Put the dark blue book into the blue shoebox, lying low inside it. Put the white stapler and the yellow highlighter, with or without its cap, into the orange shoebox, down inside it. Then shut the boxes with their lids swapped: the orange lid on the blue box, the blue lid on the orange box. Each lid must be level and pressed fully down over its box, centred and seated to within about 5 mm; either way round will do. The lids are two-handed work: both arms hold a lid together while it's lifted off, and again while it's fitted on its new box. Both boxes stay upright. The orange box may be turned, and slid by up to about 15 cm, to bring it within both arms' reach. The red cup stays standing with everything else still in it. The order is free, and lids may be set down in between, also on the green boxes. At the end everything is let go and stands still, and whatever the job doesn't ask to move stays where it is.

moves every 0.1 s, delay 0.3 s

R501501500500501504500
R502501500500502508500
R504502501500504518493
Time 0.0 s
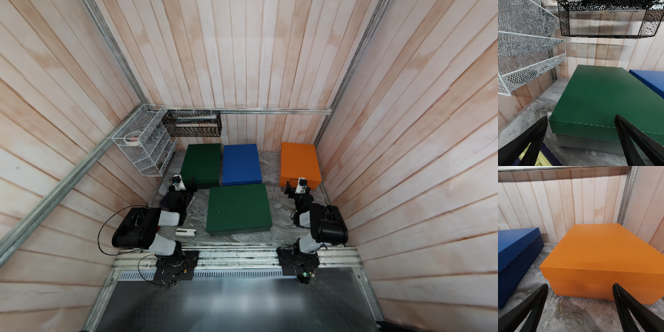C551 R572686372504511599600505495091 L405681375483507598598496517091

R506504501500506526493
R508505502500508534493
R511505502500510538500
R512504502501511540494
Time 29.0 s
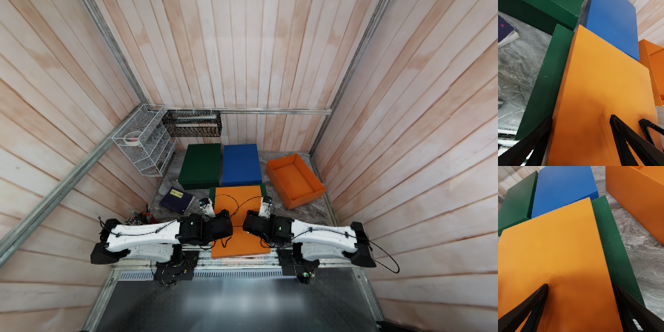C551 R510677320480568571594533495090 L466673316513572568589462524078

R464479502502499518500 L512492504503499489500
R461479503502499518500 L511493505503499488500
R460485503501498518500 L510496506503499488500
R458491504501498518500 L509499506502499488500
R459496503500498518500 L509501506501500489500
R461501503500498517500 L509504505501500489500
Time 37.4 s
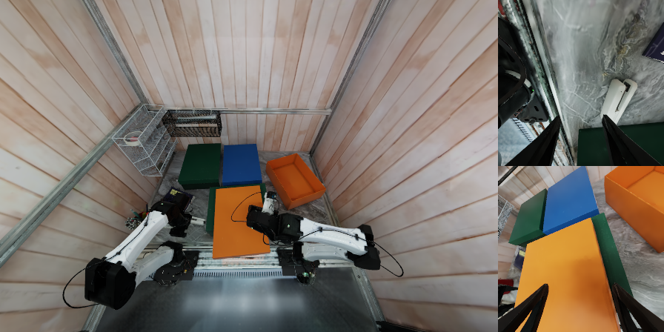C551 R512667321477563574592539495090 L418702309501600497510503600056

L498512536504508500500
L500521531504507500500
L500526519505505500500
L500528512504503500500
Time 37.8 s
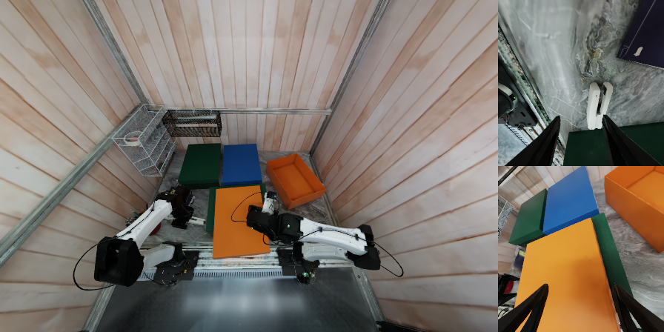C551 R512667321477563574592539495090 L417704318501600496517504599056

L500523508503501500500
L500517509
L500509509503500500500
L500505507
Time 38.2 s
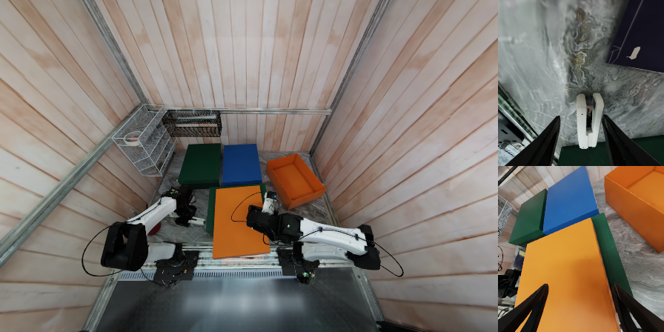C551 R512667321477563574592539495090 L417712322501600496521503598056

L500503504501500500493
L500502502500500500493
L500502501500500500486
L500502500500500501486
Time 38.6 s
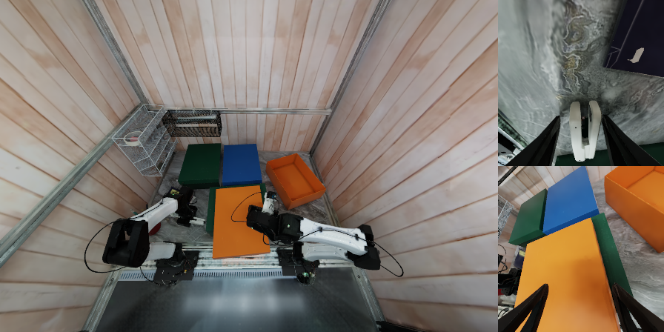C551 R512667321477563574592539495090 L417715324501600499521500598053

L500501500500500501486
L500501500500500500486
L500500500500500500486
L500500500500500501486
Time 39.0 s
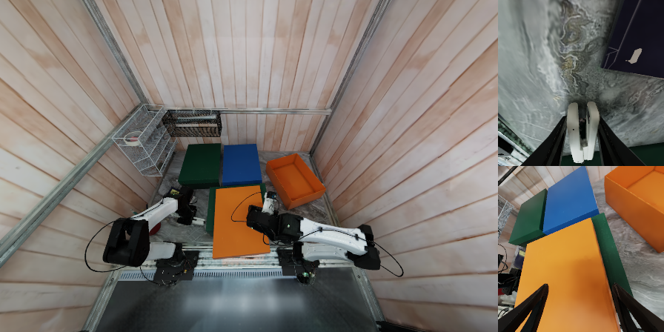C551 R512667321477563574592539495090 L417715324501600500521500598034

L500500500500500500487
L500500500500500500493
L500500500500500500493
L500496500500500500493
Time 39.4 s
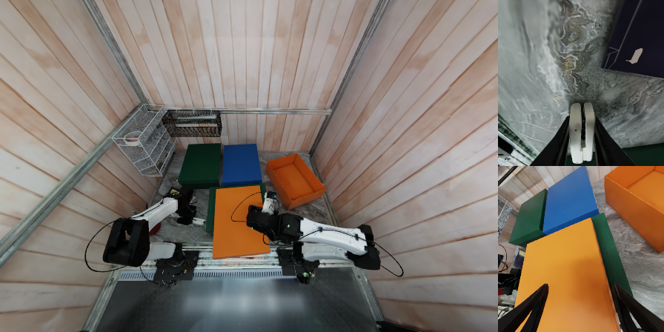C551 R512667321477563574592539495090 L417715324501600499521500598028

L500492500
L500482500
L500473500
L500464502
L500461501
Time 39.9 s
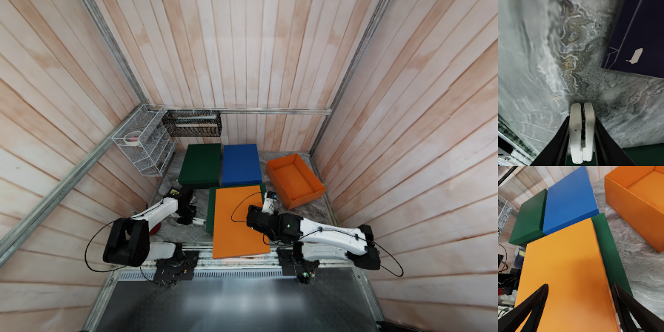C551 R512667321477563574592539495090 L417715324501600499521501598028

L500468498
L500475495
L499483494
L499487496
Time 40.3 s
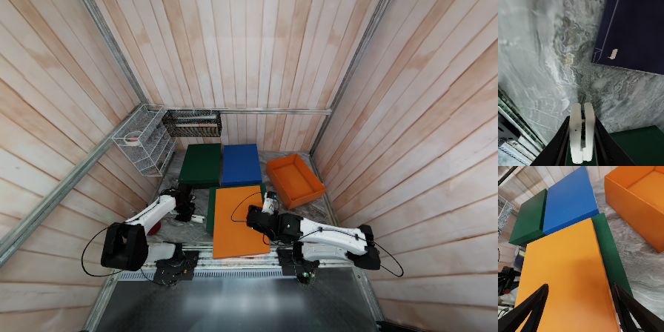C551 R512667321477563574592539495090 L417706326501600501521499598028

L500489499
L500490501
L500490502
L500492502
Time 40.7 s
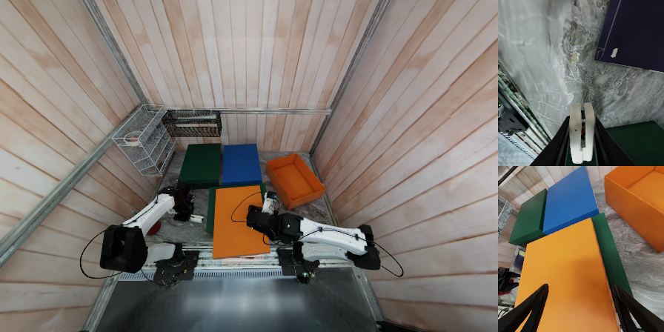C551 R512667321477563574592539495090 L417704324501600498521502598028

L500495501
hold
hold
hold
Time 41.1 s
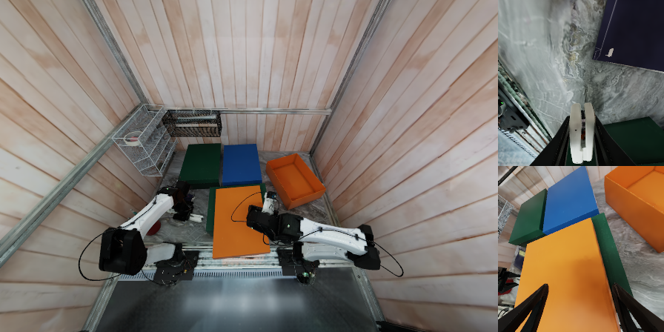C551 R512667321477563574592539495090 L417701325501600500521500598028

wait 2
L501494506502501500504
L502487511505502500500
L503476519508504499500
L504469523511505499500
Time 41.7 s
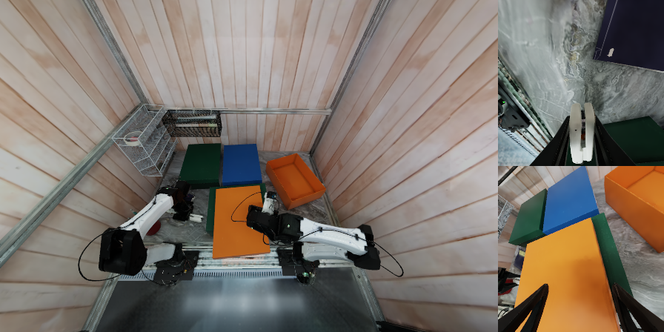C551 R512667321477563574592539495090 L417701325501600499521500598028

L504468523511505498500
L504467523513505497500
L504467523513506497500
L505469522513506496500
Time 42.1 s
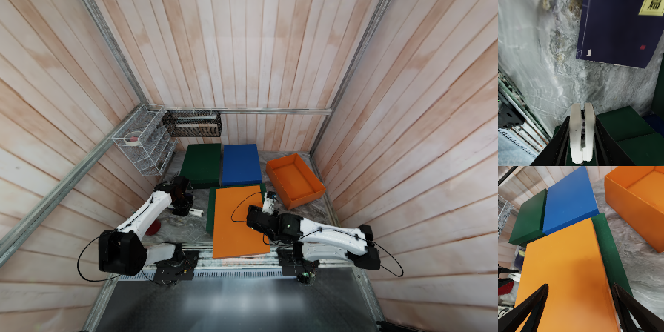C551 R512667321477563574592539495090 L418692332503599510524489596028

L503468524516507494500
L502468525519508492500
L501467526522509491500
L502465530525510490500
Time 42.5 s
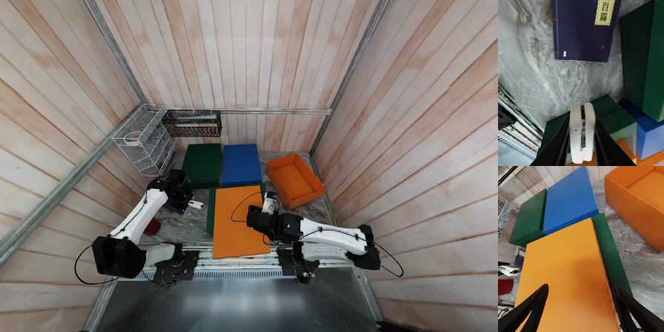C551 R512667321477563574592539495090 L419683338506598521529478593028

R499498501499497499495 L503464533527511489500
R499496502498495497495 L504463535528512489500
R497492505497489494491 L505461537529513489500
R494487507496484491493 L506459537531513489500
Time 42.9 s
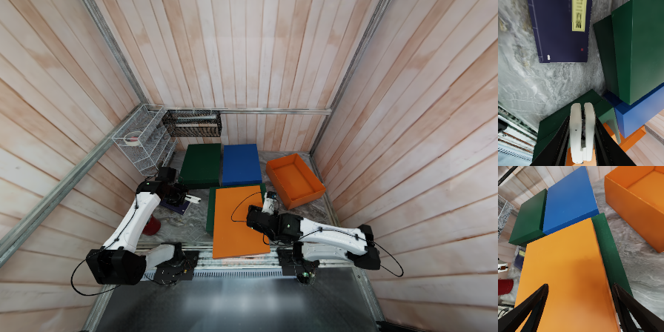C551 R512667321477564574592539495088 L417674343516591538531459586028

R491481508495479489491 L506457537532513489500
R488480507495475488494 L506455537532513489500
R488482505494473486490 L514460532532514488500
R488484504494471485493 L523465528531514488500
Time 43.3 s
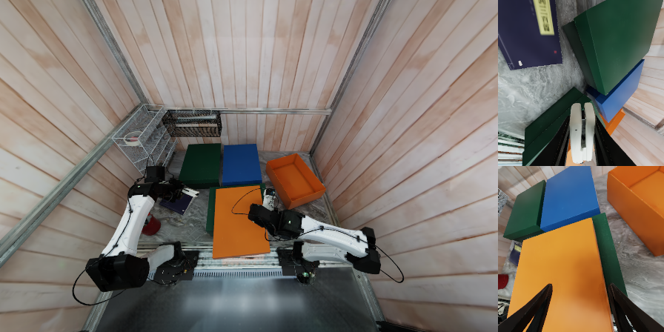C551 R513665324476569569595532501077 L417665351528578555531438572028

R489486502494472486491 L536475519529514487500
R490487501494474487494 L545478513527512487500
R492489500495477489500 L547480510524511487500
R492489500496478490493 L548479508523509487500
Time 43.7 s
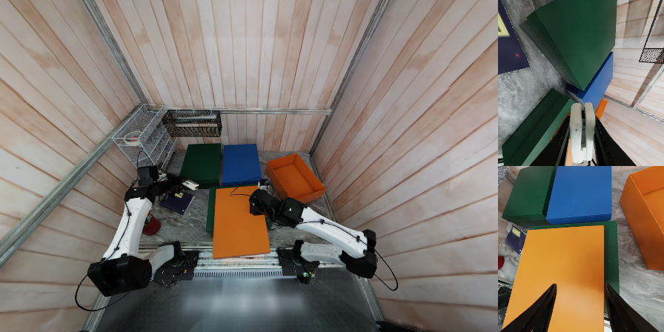C551 R510660328472576558596520520065 L420659357541561568529421553028

R494489501496479491494 L546479509523507486500
R494488502496480491500 L548481507523506486500
R495490501497485494500 L532479509519503489500
R495491500497485494494 L530477509520502489500
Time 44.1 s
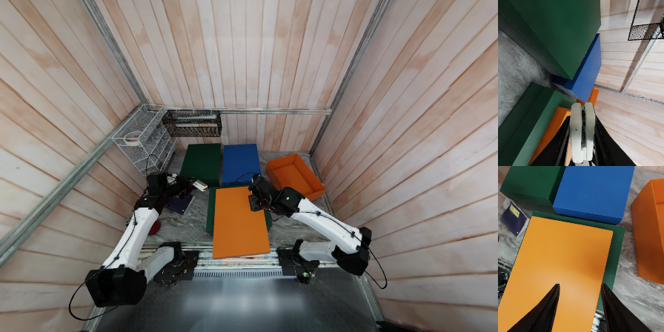C551 R509658329470583548592512537056 L435660355555546570525411539028

R495491500496484493494 L533475508521502488500
R494487503496483492500 L543481504522504487500
R495490502497487495500 L532480504518503488500
R496492501497486494500 L530477506518501488500
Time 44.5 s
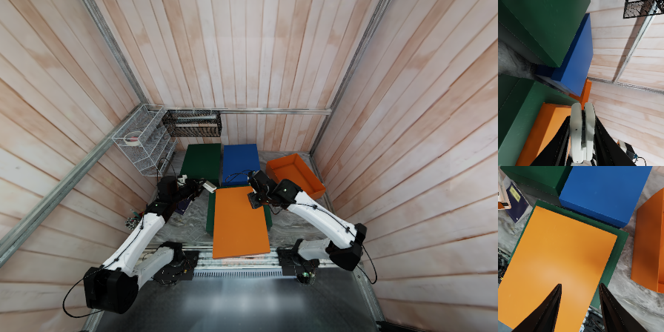C551 R508655330471587540587507549050 L447661355561534571520406529028

R496493501497486494500 L532476506518500488500
R493489505497485493500 L542481502518502487500
R494493503497488495500 L531483502515501489500
R489496505497489496500 L528481503515499489500
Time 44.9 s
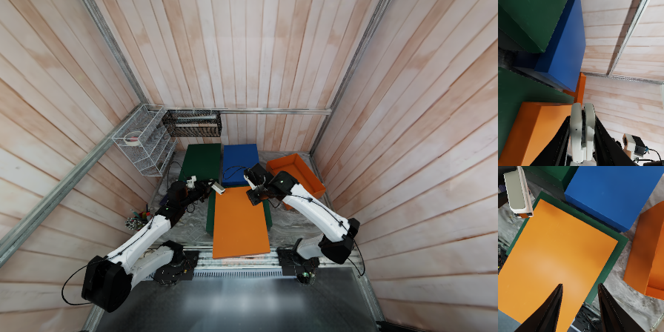C551 R507653331473590535582503557050 L457662354566525570515403521028

R483497506497491496500 L531478503515499488500
R478496510498492497500 L536481501514500488500
R471503513498494498500 L532485499512500489500
R470508513498495499500 L523482500512499489500
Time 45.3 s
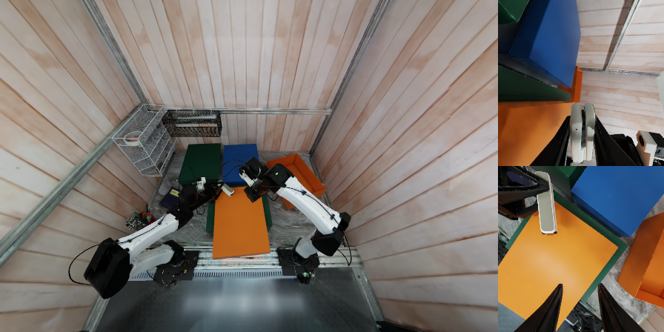C551 R503651334475592529575499566050 L470664354570517570511401513028

R475507509499496500500 L513478501511498489500
R478511507500497502500 L506478501510498490500
R482512506501497503500 L502478500508499491500
R483512506501497503500 L501480499508500492500
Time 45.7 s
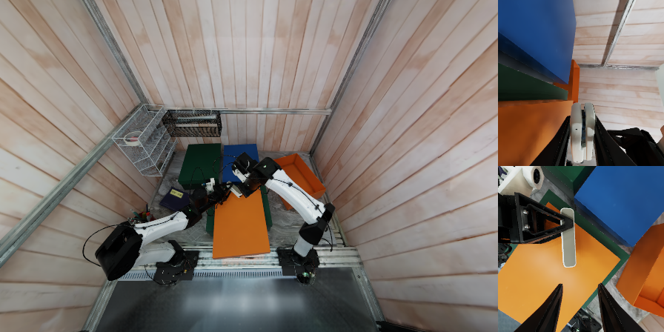C551 R496654339478594526573498568050 L480666353572513569509401509028

R484513506501497503500 L502483498506501492500
R485512506501498503500 L502484498506501493500
R486512505501498503500 L502485498506501493500
R487510504501498503500 L501486498505501494500
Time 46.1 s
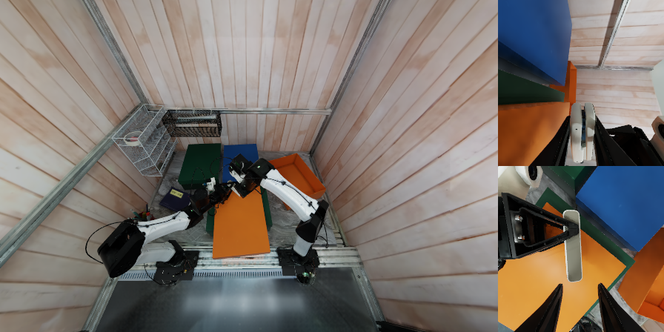C551 R494658341478594526573498568050 L480665354571510570507401507028

R487509504501498503500 L501488498505501495500
R488505503501498503500 L501488498504501496500
R488505503501498503500 L501490498504500497500
R489506503500498503500 L501494499502500498500
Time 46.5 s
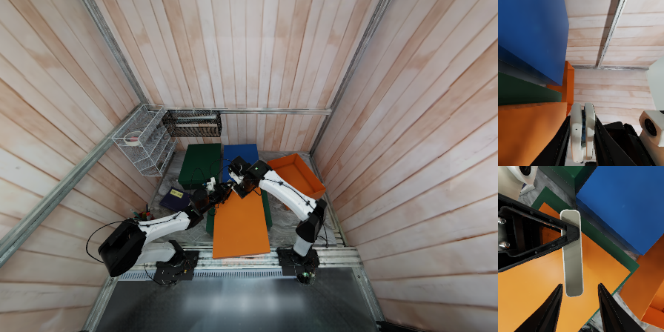C551 R493662342478594526573498568050 L480663354571506570504400505028

R489508503500498502500 L500497500
R490506502500498502500
R491504502500498502500
R491503501500498502494
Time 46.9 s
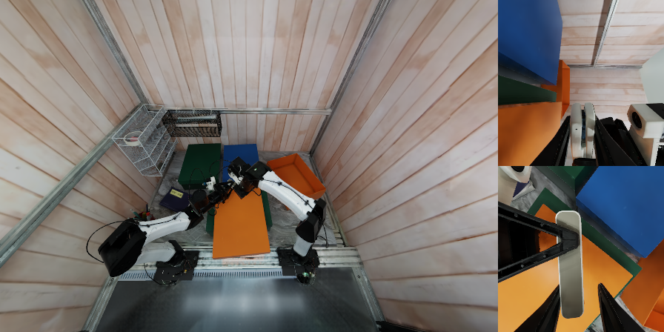C551 R492663343477594527573498568050 L480660353572502570501400502028

R492503501500498502494
R492503501500498502488
R492503500500498501488
R494502501500498501488
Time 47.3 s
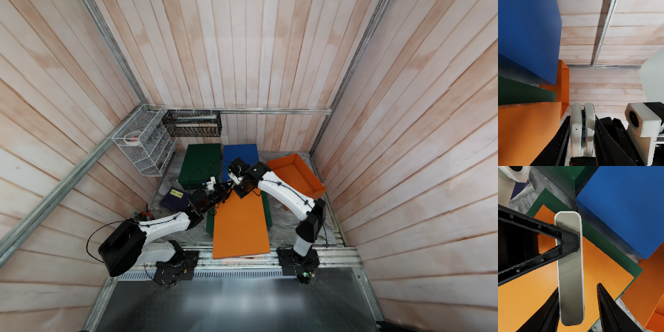C551 R492664343477593527573498568046 L480660353572502570501400502028

R496501501500499500488
R498500502500499500488
R500499503501500500488
R500499502501500500494
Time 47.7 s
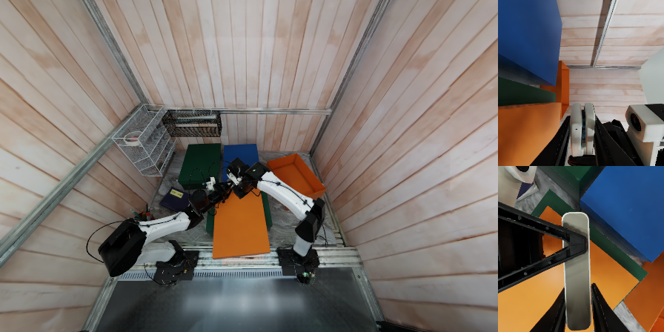C551 R490664342474593525572501570028 L480661354571502571501400502028

R500499502501500500494
R500499502501500500494
R500499502501500500504
R500499502
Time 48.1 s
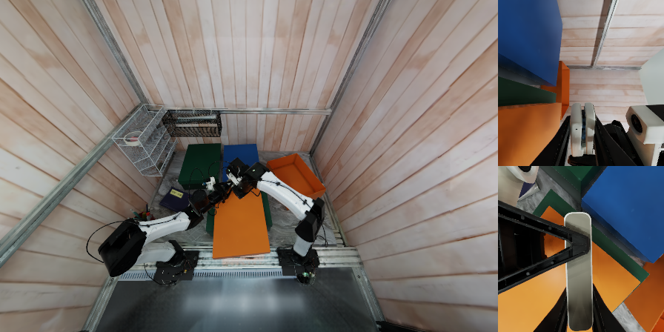C551 R490664342474593525572501570027 L480661354571502571501400502028

R500499502
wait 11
L501500499500501500514
L501500499500501500508
hold
R500497498 L499501501
